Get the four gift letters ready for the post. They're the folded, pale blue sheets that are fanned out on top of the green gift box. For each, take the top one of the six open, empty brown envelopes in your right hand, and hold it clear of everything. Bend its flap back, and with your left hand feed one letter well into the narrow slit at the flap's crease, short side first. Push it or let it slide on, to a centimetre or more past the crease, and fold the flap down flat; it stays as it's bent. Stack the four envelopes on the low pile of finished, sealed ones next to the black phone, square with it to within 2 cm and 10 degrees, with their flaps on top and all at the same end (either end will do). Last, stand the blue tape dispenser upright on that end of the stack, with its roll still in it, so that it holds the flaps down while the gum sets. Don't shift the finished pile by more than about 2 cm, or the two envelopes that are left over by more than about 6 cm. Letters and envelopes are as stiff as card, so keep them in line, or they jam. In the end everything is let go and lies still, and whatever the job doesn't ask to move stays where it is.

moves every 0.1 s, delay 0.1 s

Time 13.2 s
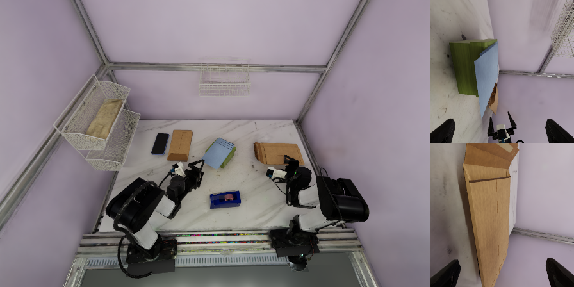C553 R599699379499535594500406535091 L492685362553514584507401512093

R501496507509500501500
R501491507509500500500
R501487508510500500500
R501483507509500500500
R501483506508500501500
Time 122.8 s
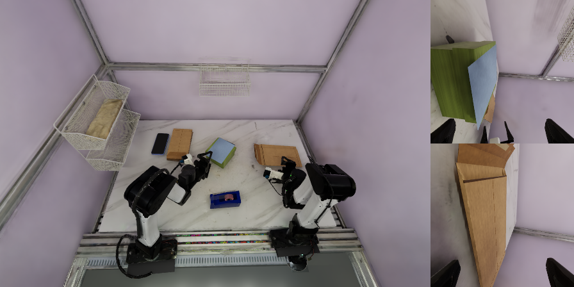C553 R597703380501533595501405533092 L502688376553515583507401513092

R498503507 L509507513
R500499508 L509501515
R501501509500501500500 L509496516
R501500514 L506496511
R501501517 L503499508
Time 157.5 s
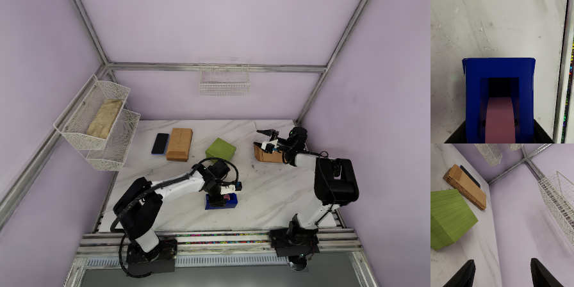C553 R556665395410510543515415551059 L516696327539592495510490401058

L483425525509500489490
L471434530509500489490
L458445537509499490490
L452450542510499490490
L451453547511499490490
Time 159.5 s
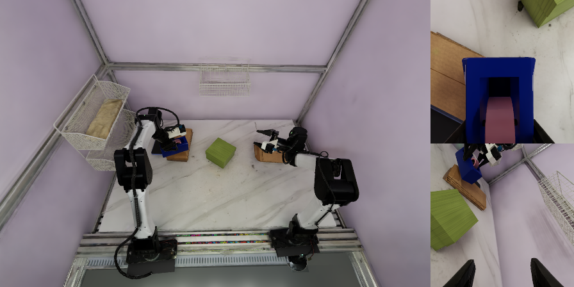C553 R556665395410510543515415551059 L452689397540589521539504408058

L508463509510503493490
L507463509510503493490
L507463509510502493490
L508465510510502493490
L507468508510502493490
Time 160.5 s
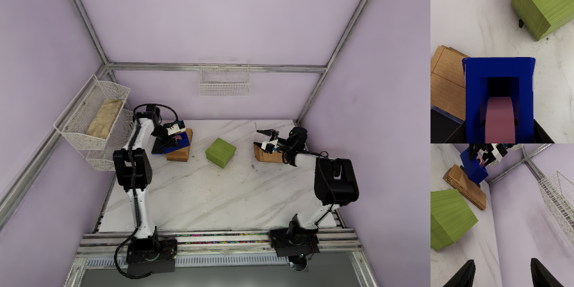C553 R556665395410510543515415551059 L454683399546585525538506408058

L500490502503500500490
L500496502
hold
L499504501
L499503501
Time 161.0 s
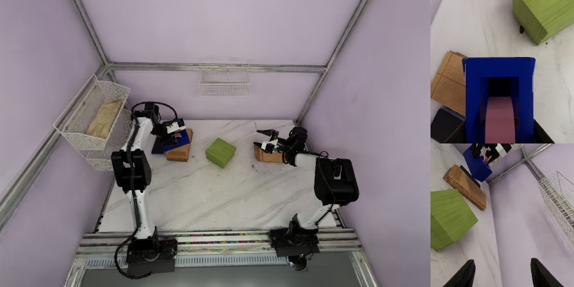C553 R556665395410510543515415551059 L455679400546584527538509408058

L499503501
L499503501
L499503501
L499503501
L499503501
L499503500
L499503500
L499505499498499501490
L498506498497499502490
L498508499496499504490
L499510500495499505490
L499517500493499506490
L499527500491499505490
L500541497487499504490
L501551495485499504490
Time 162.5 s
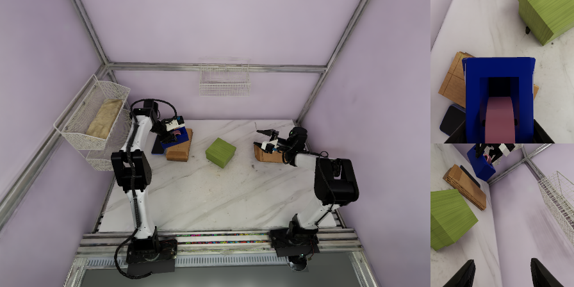C553 R556665395410510543515415551059 L453678402544585529538512408058

L501551493485499503490
L501546493486499503490
L501538492488499503490
L501533492489499503490
L502530492490500502490
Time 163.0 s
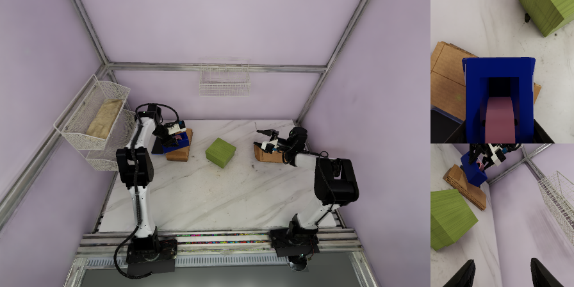C553 R556665395410510543515415551059 L453687402543587523538505408058

L502529492490500502490
L502529492490500502490
L502528491490500502490
L502526491491500502490
L502524491491500502490
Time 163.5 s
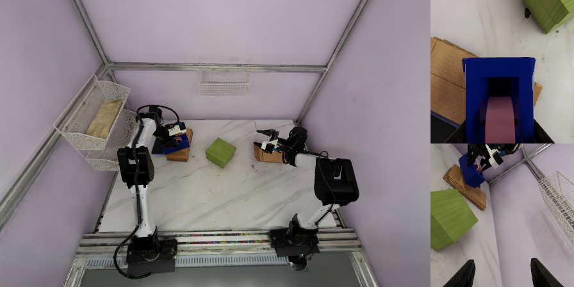C553 R556665395410510543515415551059 L453690402543588521538503408058

L502524491491500502490
L502524491491500502490
L502524491491500502490
L502523491491500502490
L502523492491500502490
L502520492492500502490
L501514492494500502490
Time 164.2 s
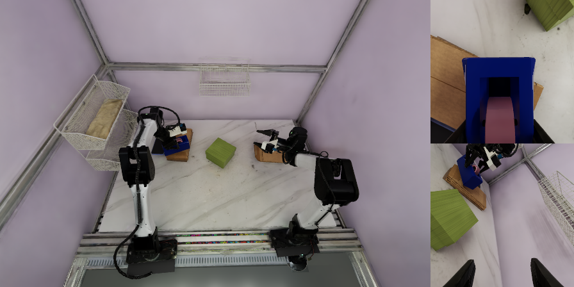C553 R556665395410510543515415551059 L454694402543589517538500407058

L500504493496499501490
L499501495
L500501495
L500501495
L500501495
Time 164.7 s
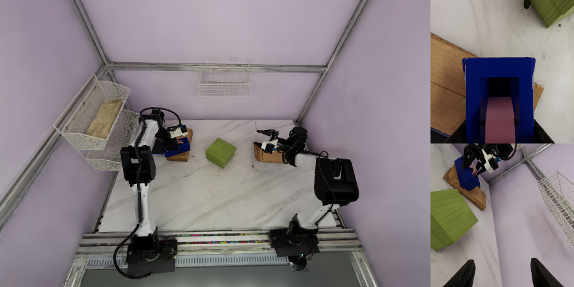C553 R556665395410510543515415551059 L454696401542589515539498408058

L500501496
L500501496
L500501496
L500501496
L500501497
L499501497
L499501497
L500501497
L500501497
L499501497
L499501497
L499501497
L499501497499500501535
L499501498499500501535
L499501498500500500530
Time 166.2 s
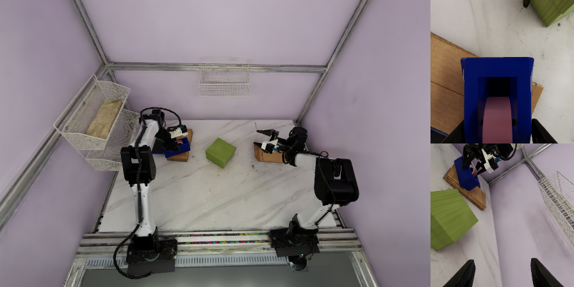C553 R556665395410510543515415551059 L454695399542590513538496408090

L498504503
L497507505
L497506507
L498506507
L499501506
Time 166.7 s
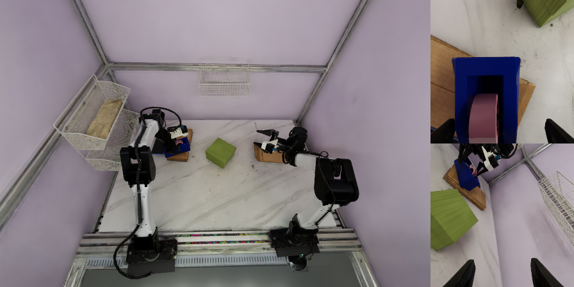C553 R556665395410510543515415551060 L455694399542590513538496408092

L500496504502500500500
L500482503505500500500
L499468504508500501500
L499454506512499501500
L498443508516498501500
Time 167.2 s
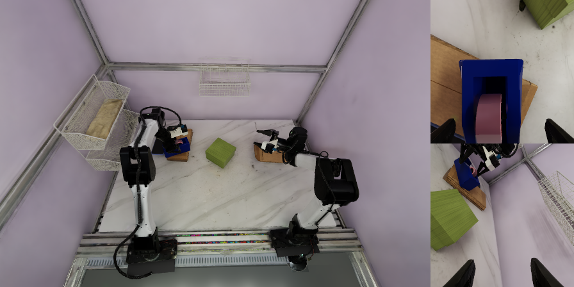C553 R556665395410510543515415551060 L454691400541589517538500408092

L496447504515492499500
L493457499512486498500
L490474485506478495500
L485483477504472493500
L480485471503466492500
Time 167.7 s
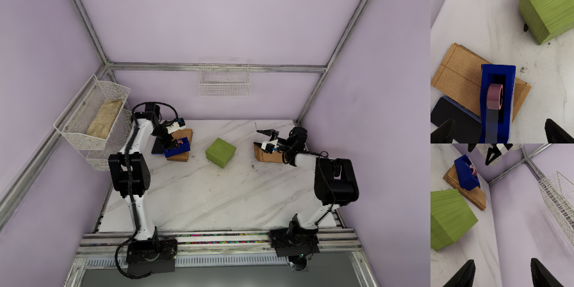C553 R556665395410510543515415551060 L454677393540586532552508415092

L478480471505462492500
L478476473507460492500
L478477472506460492500
L477479472506460492500
L476483471505460491500
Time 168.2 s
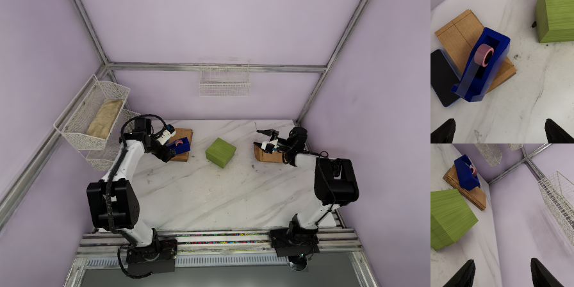C553 R556665395410510543515415551060 L448673376530583547581504442092

L478486473505464492500
L480486477505468493500
L484488487505475495500
L487491493504481496500
L489495500503488498500
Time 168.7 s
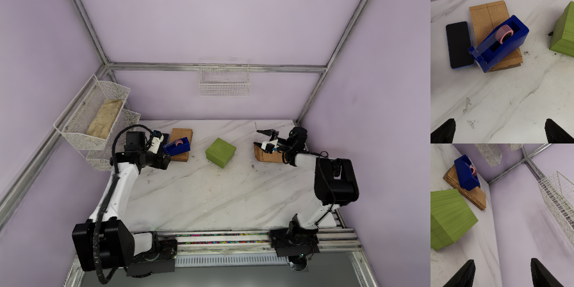C553 R556665395410510543515415551060 L443668363516579559597498476092

L492497504502492499500
L493497505502494500500
L494497506502496500500
L494497506502496501500
L495497506503497501500
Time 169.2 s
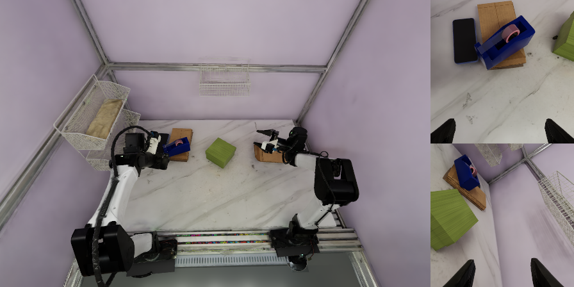C553 R556665395410510543515415551060 L442668363514579560598497481092

L495497505502497501500
L497498504
L498499502
L499499502
hold
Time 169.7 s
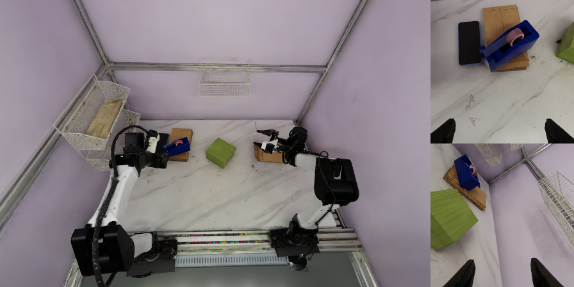C553 R556665395410510543515415551060 L441667364512578562599498483092

hold
hold
hold
hold
hold
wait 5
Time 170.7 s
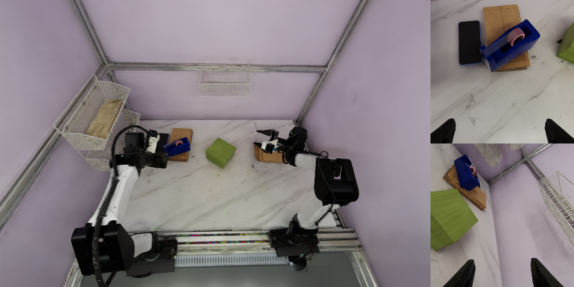C553 R556665395410510543515415551060 L441667364512578562599498483092

hold
hold
hold
hold
hold
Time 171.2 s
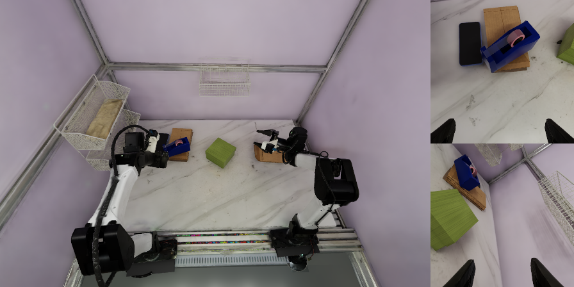C553 R556665395410510543515415551060 L441667364512578562599498483092

done
